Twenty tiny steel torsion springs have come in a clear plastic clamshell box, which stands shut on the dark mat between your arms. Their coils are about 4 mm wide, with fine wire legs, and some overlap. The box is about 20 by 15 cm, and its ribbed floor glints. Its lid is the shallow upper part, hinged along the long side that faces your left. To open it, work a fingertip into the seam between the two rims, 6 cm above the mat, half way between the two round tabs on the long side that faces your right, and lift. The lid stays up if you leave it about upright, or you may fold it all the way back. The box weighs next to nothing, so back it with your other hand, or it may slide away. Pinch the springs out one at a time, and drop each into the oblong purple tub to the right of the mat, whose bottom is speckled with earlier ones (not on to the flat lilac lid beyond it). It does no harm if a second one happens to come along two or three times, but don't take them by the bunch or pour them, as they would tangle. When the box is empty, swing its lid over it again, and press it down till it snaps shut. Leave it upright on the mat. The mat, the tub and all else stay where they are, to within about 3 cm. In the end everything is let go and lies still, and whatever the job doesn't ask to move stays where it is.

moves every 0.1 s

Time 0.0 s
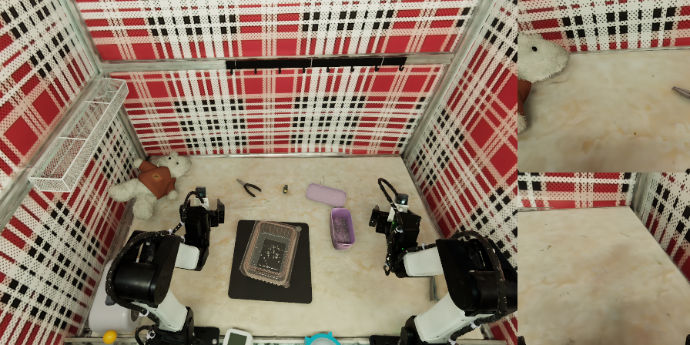C549 R604702385532532589595490469095 L444699396489528595599510509095

R496488498498498500500 L502499498498504501475
R491476496496496500500 L504498496497507503475
R480467492494492500500 L507496494495512504487
R470464491493490500500 L508493493495514505500
R463477487489488500500 L509495492494516506500
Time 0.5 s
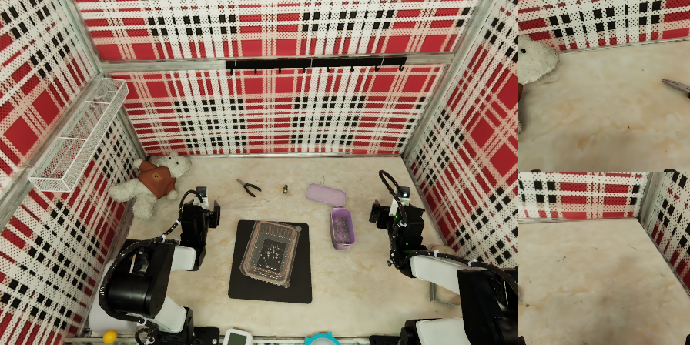C549 R599690383527533590596490475095 L445697395497531595599513499070

R461496481485489499500 L511498492493517506500
R460506478484490499500 L511500492492517506500
R459507477486491499500 L512498493493517506500
R472503483490495500500 L510495496495514505500
R475497484492496500500 L510492497496514505500
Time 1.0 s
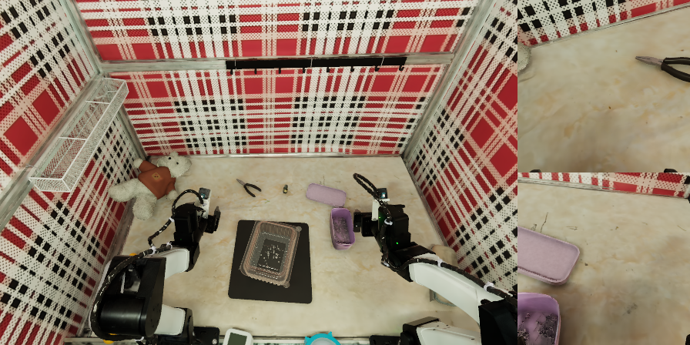C549 R582692377513549586599486493095 L447699391510541591597518481070

R472493484493496500500 L510491496496515505500
R464491482493494501500 L510489496496516505500
R473490486496496501500 L509489497498514504500
R476492486495497501500 L509490496497514504500
R473493484494497501500 L510491495496515505500
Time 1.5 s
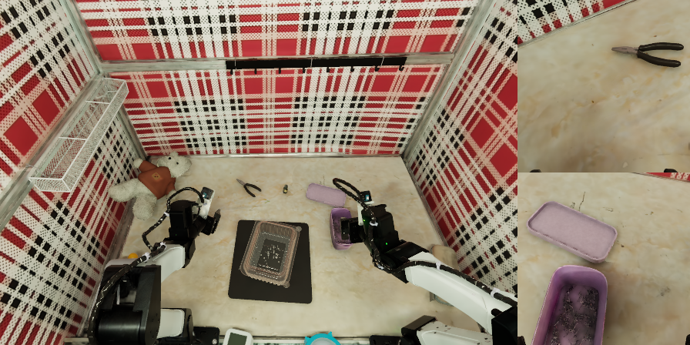C549 R569692371504557582599486505095 L450698389522548585592520465070

R464490482493495501500 L510489495496516505500
R473490487495497501500 L509489496498513504500
R476494486494498500500 L509490494497514504500
R474499484492497499500 L509491493496515505500
R465498481491495499500 L509488494496516505500
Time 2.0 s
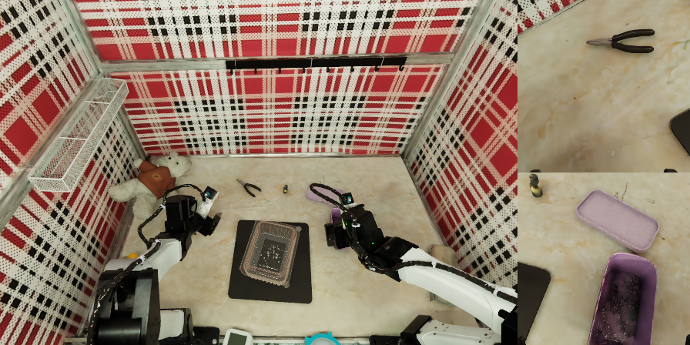C549 R554690365495564577598487516095 L452697387532555578584522450070

R474496486494497500500 L508488495498514504500
R475496486494497500500 L509490493497514504500
R474497485493497500500 L509492491496515504500
R464496482492495500500 L509489492496516504500
R473495487494496500500 L508490494498514503500
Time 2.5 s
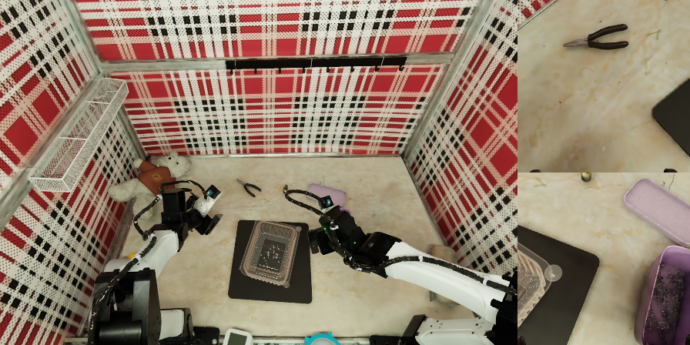C549 R541689360488570570596489527095 L454695385540560569574524437070

R473496486493496500500 L508494492496514503500
R471497484492495500500 L509499490495515504500
R461497480491493500500 L509499490494516504500
R470498483492495501500 L508498492495513503500
R472498483492495500500 L508500491495514503500
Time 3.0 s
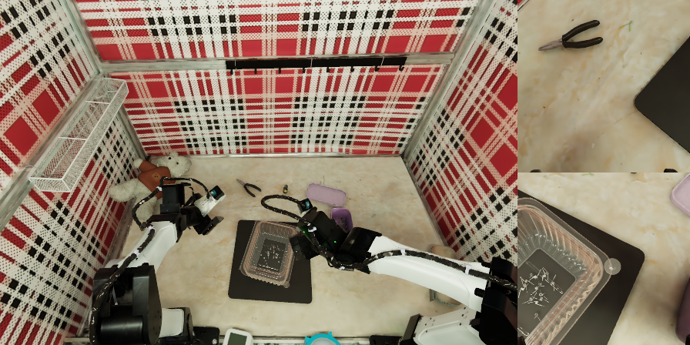C549 R528688355483576563593492536095 L456694382546566559562524425070

R471498482491495500500 L509502490494515503500
R462497479490492500500 L510502490494517503500
R472498483492494501500 L508500492495513502500
R476499484493495500500 L510501489494516503500
R477499484493496499500 L512503487492520504500
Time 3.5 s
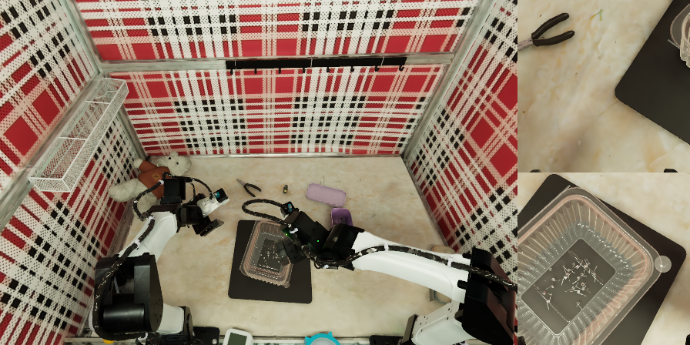C549 R516688350477581554590496544095 L457696380550573547548522415070

R480498487494497500500 L514504485491524505500
R489498491496498500500 L514506482489526505500
R500499495 L517507478488527506500
R501498497 L518507476488527506500
R500497498 L517506475488527506500
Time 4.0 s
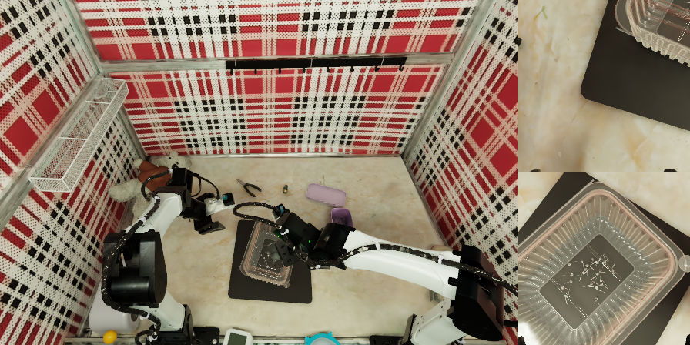C549 R512688348476583551588497547095 L461699377552582523520515403070

R500497498 L513506476488524506500
R499497499 L508505480490519505500
R499497499 L506505481491516504500
R499498499 L505504481491515504500
L506503483491515505500
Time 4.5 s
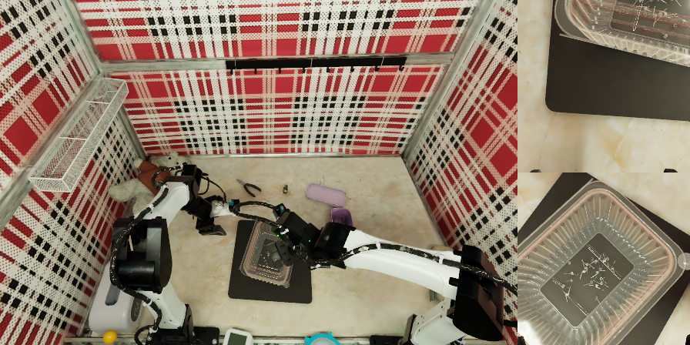C549 R512688348477583550589497546095 L464701373550586506498508400070

L506502485492513504500
L505502485492512504500
L504502484491512504500
L503501486493509503500
L502500488494506501500
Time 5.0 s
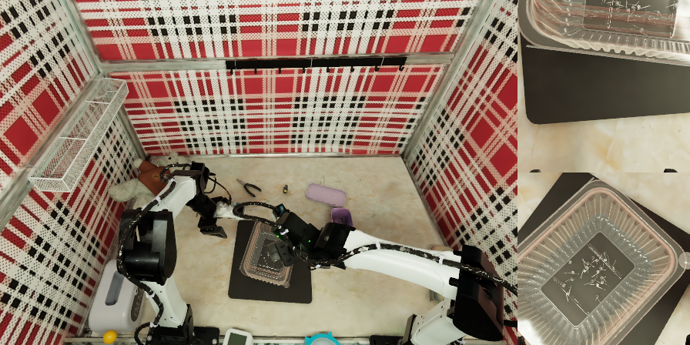C549 R512688348476583550589497546095 L465702371546589495485503401070

L501499489495504501500
L501498490495503500500
L501498491495502500500
L502498492496502500500
L502499494496501500500
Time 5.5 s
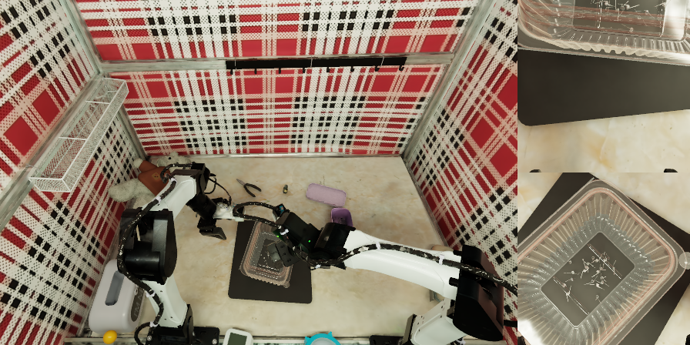C549 R512688348476583550589497546095 L465702370545589492483500401070

L502499495
L501499497
hold
hold
hold
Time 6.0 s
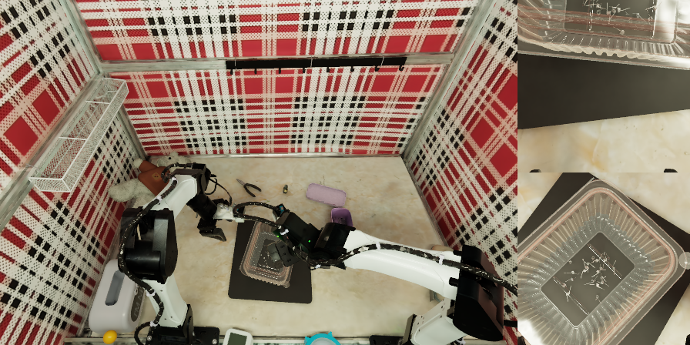C549 R512688348476583550589497546095 L465702368545589490483497402070

hold
hold
R501500501498501503475 L505507498501502500500
R503501501495503506475 L510515495501504501500
R506503501491506512487 L515524490502506502500
R509505501488508516500 L518531487501506503500
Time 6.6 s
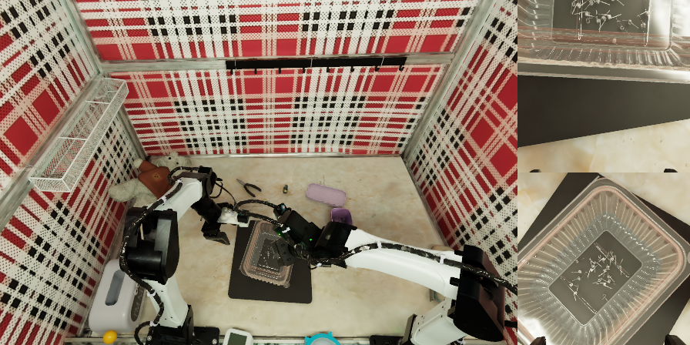C549 R512688347472584547590505544070 L469706365543589487477497403070

R512507500485510519500 L516527491502504503500
R510507498484510520500 L515520497503502502500
R507508497483509521500 L513515501503499501500
R506508497483509521500 L513514500502498501500
R506507497483509522500 L508511500501497501500
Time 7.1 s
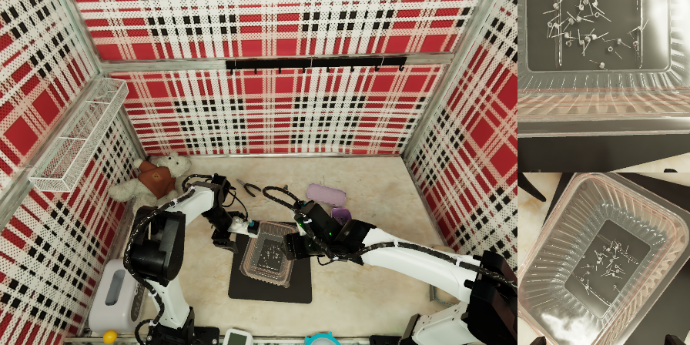C549 R517691348459584536590533528070 L476712362542590486471498404070

R506506497483509522500 L504508501501497501500
R505505497483508522500 L499506501501497501500
R504504497484508523500 L498506500500497501500
R503506498484508523500 L498506499
R502507499484508523500 L498505499
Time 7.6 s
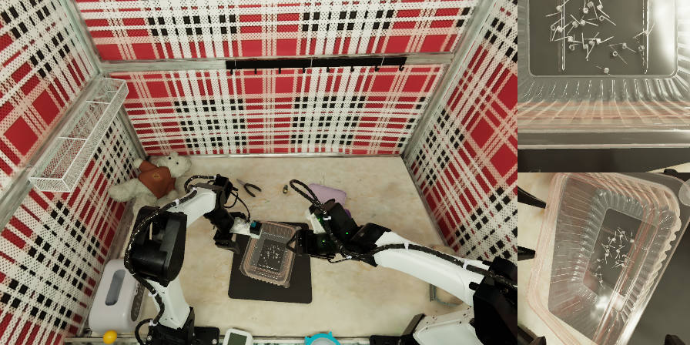C549 R520694348443577527581558506070 L476713363542590487473499404070

R500506501484508523500 L498504499
R499505501484508523500 L499502500
R498507501485508523500
R498510501486507522500
R495513501490505516500
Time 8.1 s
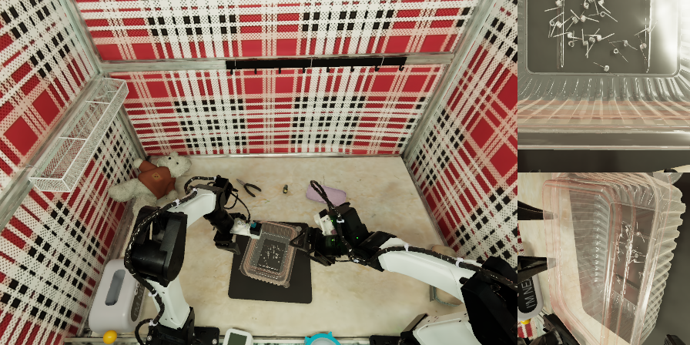C549 R521698348428566523564575485070 L476714363541590488474498403070

R493513502494502511500
R492512501497501507500
R495511501499500504500
R498511499
R497510498
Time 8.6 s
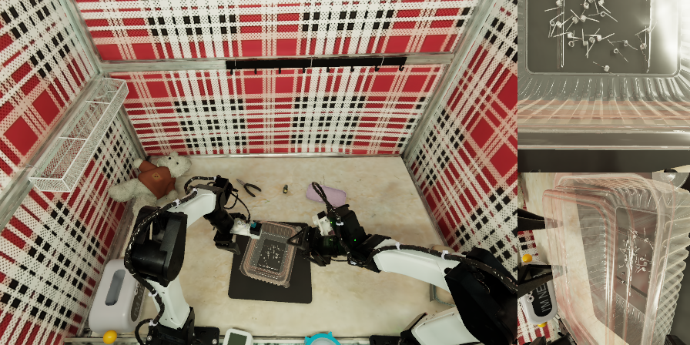C549 R519700350424561524558580482070 L476714363541590488474498403070

R495510498
R493511497
R495509498
R497506500
R499504502
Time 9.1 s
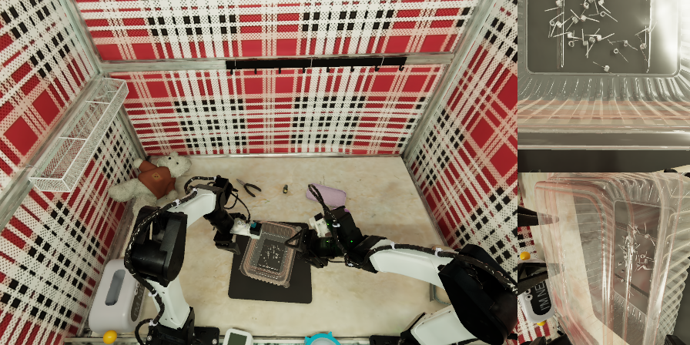C549 R517702350424561522558579481070 L476714363541590488474498403070

R500503502
R500504502
R500504501
R500504501
R501503501
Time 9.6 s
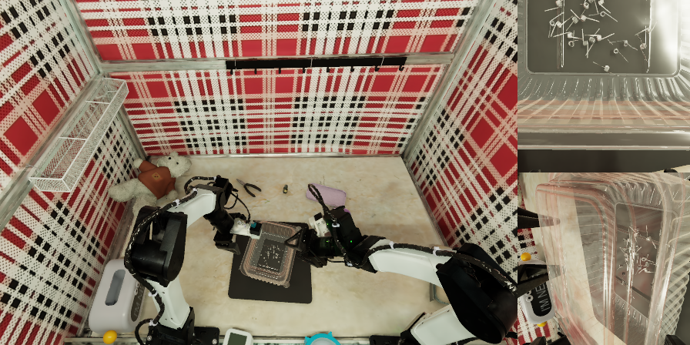C549 R517702350424561522558580481070 L476714363541590488474498403070

R501502500
R501502499
R501502499
R501503499
R502503499
R502503499
R502502498
R501502498
R501501499
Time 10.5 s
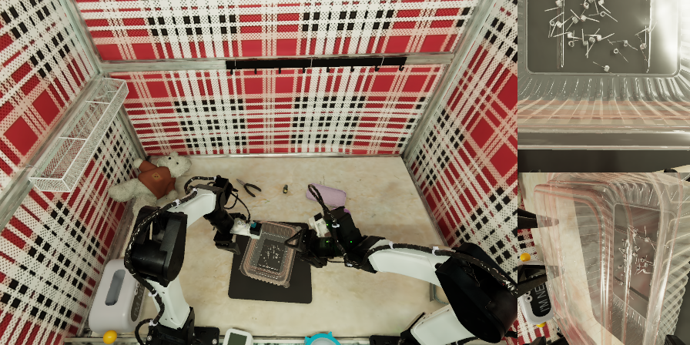C549 R517702350424561522558580481070 L476714363541590488474498403070

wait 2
R499500500 L504500499
R498500500 L507501499
R497500500 L509501499
R497500501 L511501499
R496500501 L511501500
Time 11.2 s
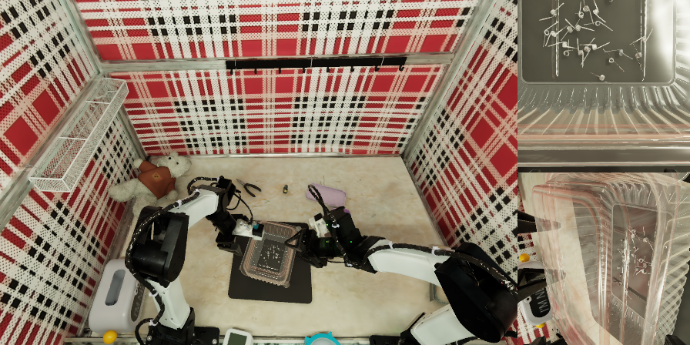C549 R517703350424561522558579481070 L478714361541590486474497404070

R495499501 L511501502
R494498501 L509501503
R494497501 L506501504
R495496502 L504501504
R495495503 L504500504
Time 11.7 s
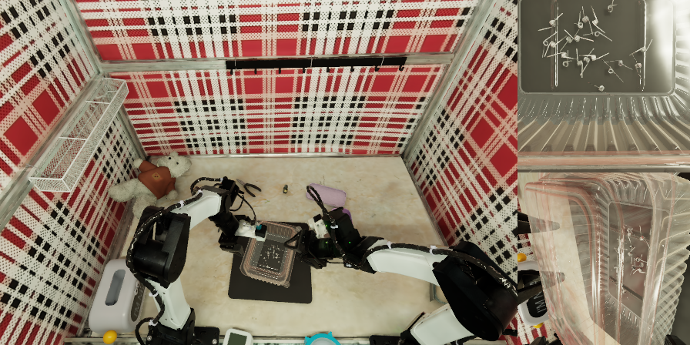C549 R517704350424562522559579481070 L480714361541590486474497403070

R495495503 L504500504
R496495503 L503500504
R496495503 L502500503
R496494503 L501500502
R497495502
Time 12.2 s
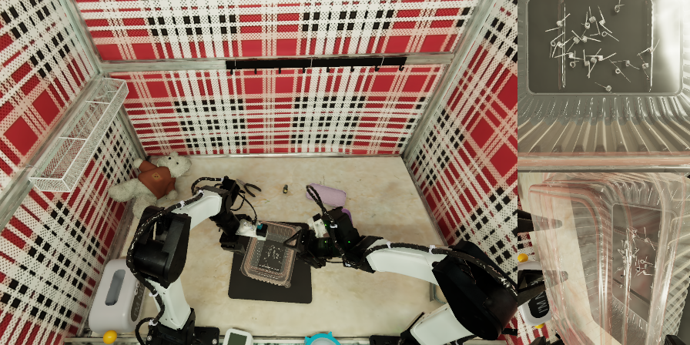C549 R516703350424561522558579481070 L481714362541590488475498403070

R498497501
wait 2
R498500501
R496500501
R495499501
R495500501
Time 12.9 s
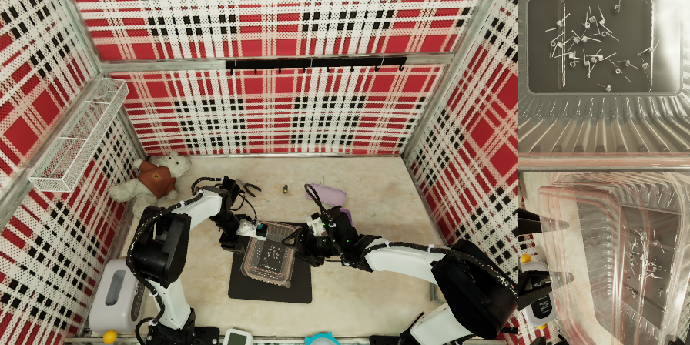C549 R515702351424561522558580481070 L481714362541590488475498403070

R496501501
R495500500502500500500
R496501499505500499500
R497502498507500498500
R499503497508500497500
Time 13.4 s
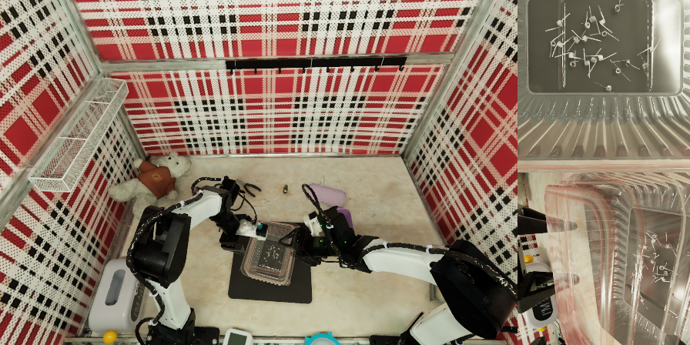C549 R513701351424560524558580484070 L481714362541590488475498403070

R502504497509500497500
R505505496511500496500
R507505495512500496500
R508502495514500496500
R509501495514500496500
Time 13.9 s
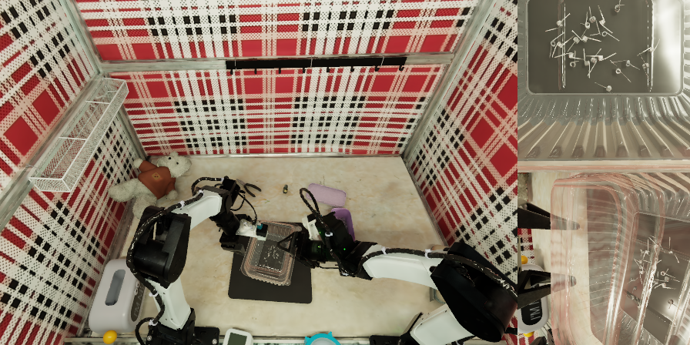C549 R511702350425559530560580493070 L481714362541590488474498403070

R508502496514500495500
R507503496515501495500
R507503496515501495500
R508503496515501495500
R509503497514501495500
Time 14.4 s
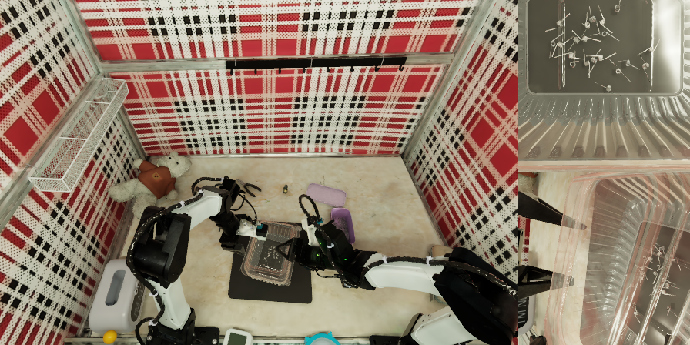C549 R511702348427556540563577505070 L481714362541590488474498403070

R508503498513501494500
R509504499510501495500
R509504499507501496500
R509503499504501497500
R509504498503501497500
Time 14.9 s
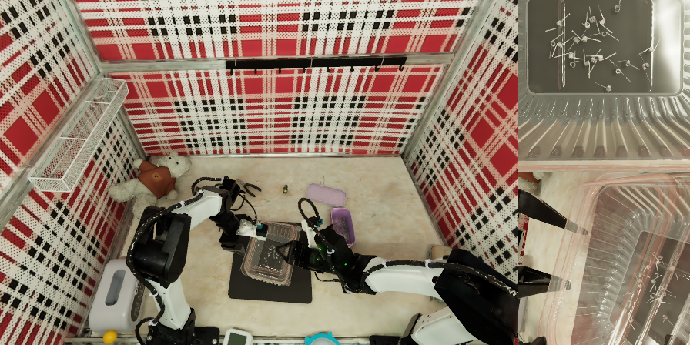C549 R511702349430555545566574512070 L481714362541590488474498403070

R508503497502500498500
R508504497
R507504497
R505504499
R503504499
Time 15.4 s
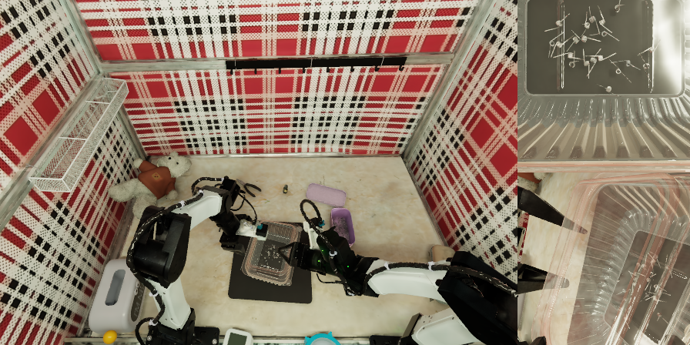C549 R512702348430554547566574515070 L481714362541590488474498403070

R502504500
R502503499
R502503499
R502503499
R501503499
R501503499
R501503499
R501503499
R501503499
R501503499
R501503499
R501503499
R501502499
R498497500496499501500 L489496502499499500500
R496491502492499503500 L478492504499496500500
R493484504489499505500 L469484504496490499524
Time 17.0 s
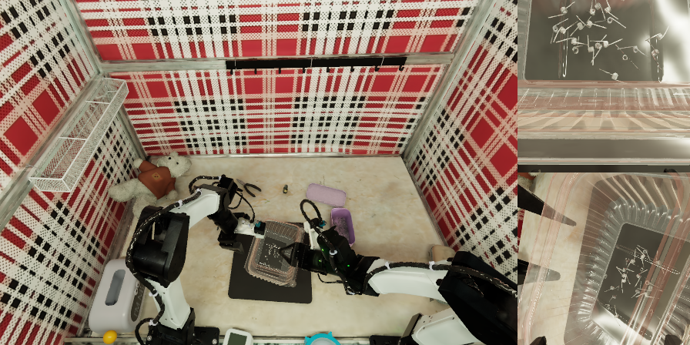C549 R514704348431557544567573511070 L478713363541590489477498403075

R488474507487498508500 L463477502493485499524
R486472506491498509500 L475479498494489499513
R484467507491498511500 L481475494494487498500
R483466507490498512500 L482472492493484498500
R481459510489498514500 L479467493492479497500
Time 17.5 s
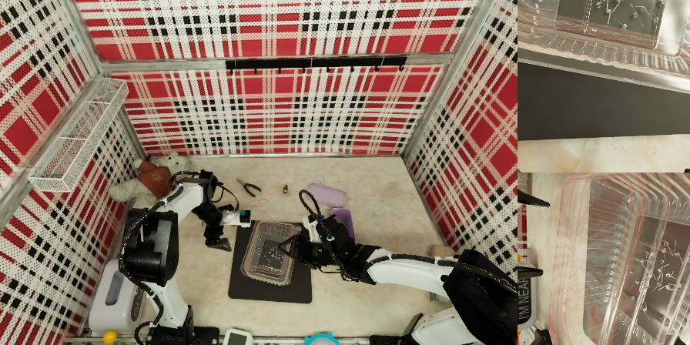C549 R512699349427559534563578499070 L467707365544589490495491401093

R479455512488498516500 L475464497491475497500
R477454511487498515500 L478464495490475497500
R476454510485498515500 L481464492489475497500
R469451510488498511500 L489462491490475496500
R464448511491498507500 L495458490491474496500
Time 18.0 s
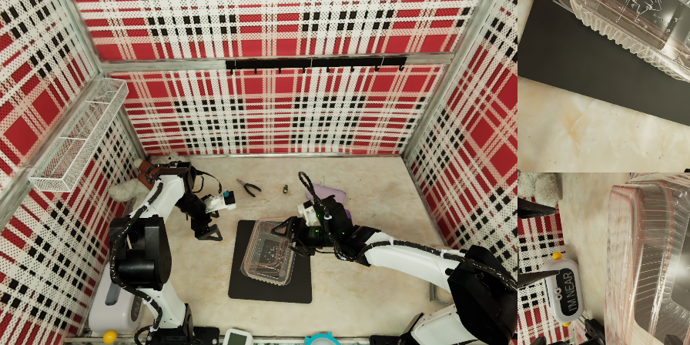C549 R507688353420554526553584487070 L459696367548588495523483404093

R457449511495499503500 L501456491492474495500
R454453510497499501500 L502455491492473495500
R455466507497499499500 L502456492492472494500
R461477509498501498500 L502459492492473494500
R473486508 L502469492494479495500
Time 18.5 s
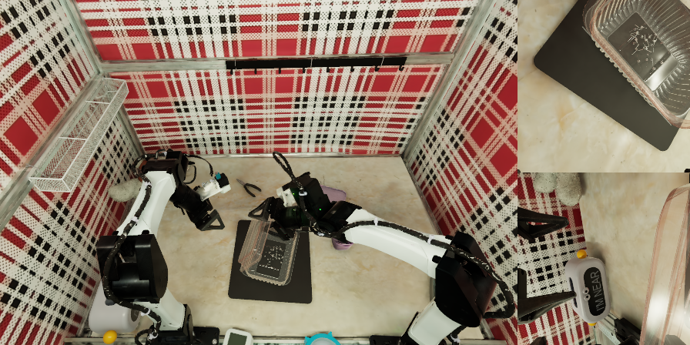C549 R490673357420556521554583484070 L460680367552585505551474418093

R478488507500502499500 L501473493494481496500
R481487507 L500475494495483497500
R479483509 L500475496496484497500
R479483508502501503500 L500477495498486497500
R483483507502501503500 L500483495498490498500
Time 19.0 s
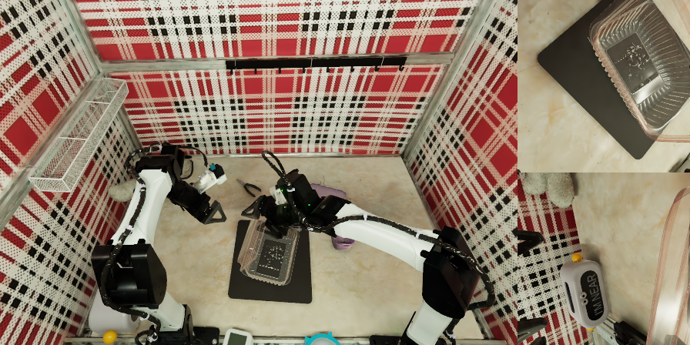C549 R486673359423560520557580481070 L461673366553584509564468430093

R483483506502501504500 L499486495499492499500
R483483506503501504500 L499487496500493499500
R480483507503500504500 L499487496500494499500
R479483507503500504500 L499486496501494499500
R479483507503500504500 L499485497501494499500
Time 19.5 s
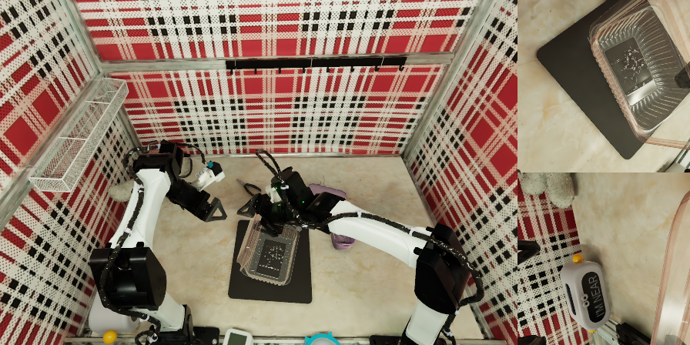C549 R483673359423561519558579481070 L461670366553584510568465436093

R482483506503500504500 L499487497501495499500
R485484505503501504500 L500489497501496499500
R488484505503501505500 L500491496502497499500
R488484504503501505500 L499492496
R488484504503500505500 L499493497
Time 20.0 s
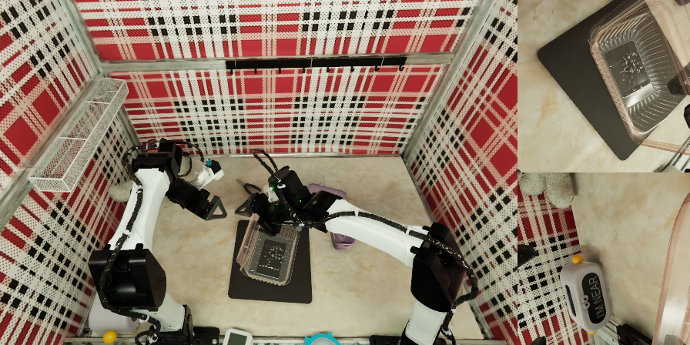C549 R482672360424562519559578480070 L461669366553584512570464438093

R488484505503500505500 L499493497
R490485504503500505500 L499495497
R493490503503500504500 L499497498
R495494502502500503500
R497496502 L500502500
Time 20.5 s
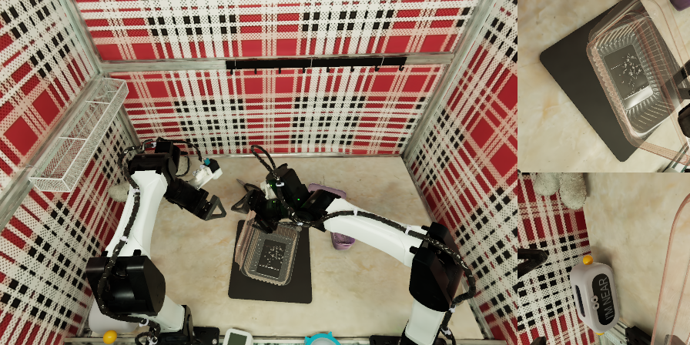C549 R480669361422559521556581482070 L461667365553583514571465438093

R498498502 L500502500
L500502500
L500502500
L500502500
L500502500
L500502500
L500502500
hold
R514502497501498498500 L503501500497497500500
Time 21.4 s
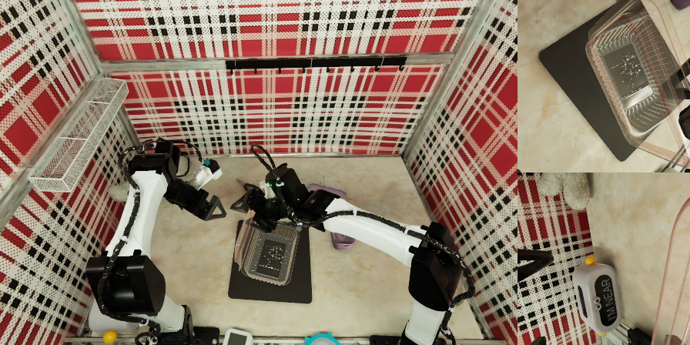C549 R479669361421558521555582483070 L461667365553583514571465439093

R526503494503496497500 L505500500495494500500
R539506490505493495500 L507499500494492500500
R550504486506491495500 L507499501494491500500
R553498483507490496500 L507498501495491501500
R539496483506491497500 L505498502497493502500
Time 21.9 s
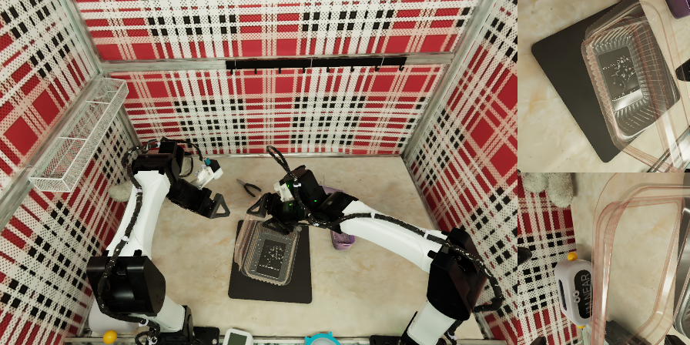C549 R492671359423561520560579489070 L463667364554583512576459449093

R537503481507487495500 L505498502496492502500
R539511481509483492500 L505497503496491502500
R536515482507485492500 L504497504497492503500
R529516484508483490500 L505496505497491503500
R519516483510480490500 L506495505497489503500
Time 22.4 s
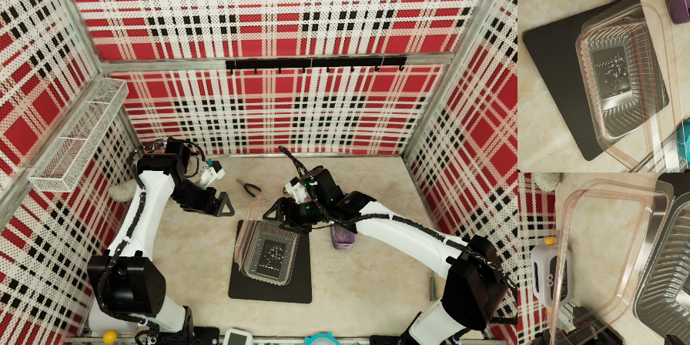C549 R503674357426565516567574506070 L466667363553584510580455460093

R516519484512477488500 L507494506496487503500
R514521486513475487500 L508494506495486503500
R514523489513475487500 L514500505496487505500
R514525490513475486500 L519508504496489507500
R516525490513476486500 L523517503497493509500
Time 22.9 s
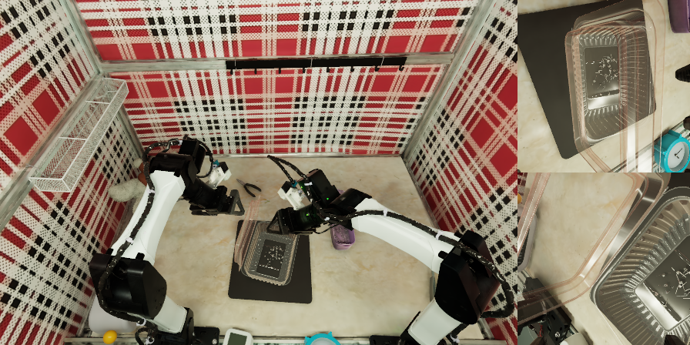C549 R505680355432573509571562533070 L472667362550586508585454473093

R516524491513476486500 L523525502498495510500
R516524491514476486500 L522528502499496511500
R516524492514476485500 L523529504501497511500
R517525491514476485500 L508523509503496506500
R516525492514476485500 L493518514504496502500
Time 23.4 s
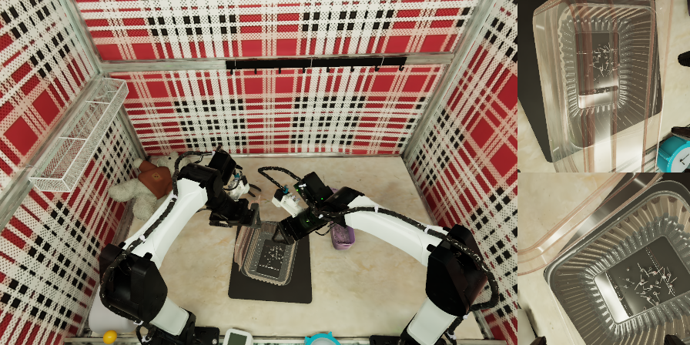C549 R510688355444582506566541564070 L482678357541591502589460476093

R516525490513476485500 L480511517505495497500
R515525490513476484500 L476505517506496494500
R515525490513476484500 L485499512506500495500
R515525490513476484500 L496495508507503497500
R513527491511479486500 L502493505507504499500
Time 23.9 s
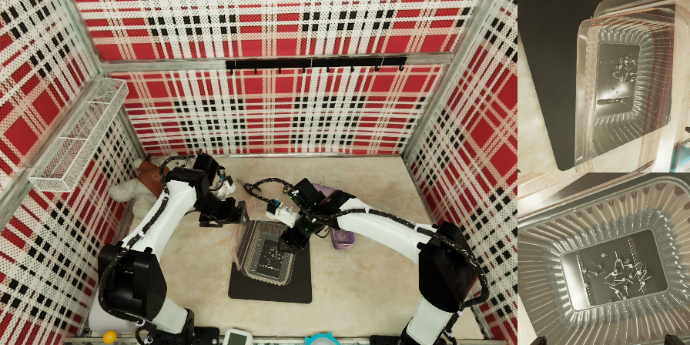C549 R512695354456589508550517585070 L475682361545589505589457483093

R512530491509481487500 L503494504506504499500
R511534491506484488500 L502494504505503500500
R510535491504487489500 L502495504505503500500
R508532491503489491500 L501495503504502500500
R507525491502492493500 L501496503504501500500
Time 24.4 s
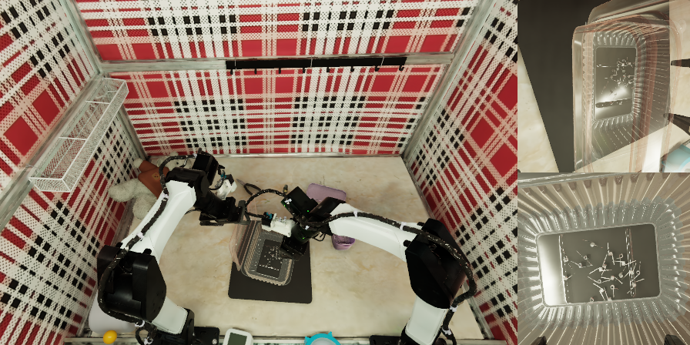C549 R513704355464593511537504593070 L475681362546589507588456480093

R507521491501493494500 L501497502
R507519491500494494500
R508520490499494494500
R509522489499494494500
R509522488499494494500
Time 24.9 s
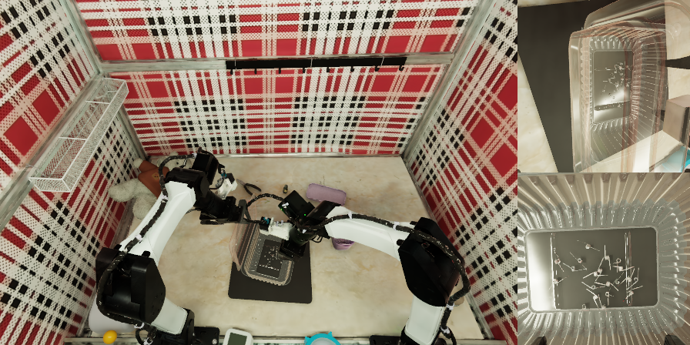C549 R512707355466593513532499595070 L475680362546588509587456478093

R508520488498495494500
R508516489498496495500
R509514489497497495500
R510511489497498496500
R510511488496498496500
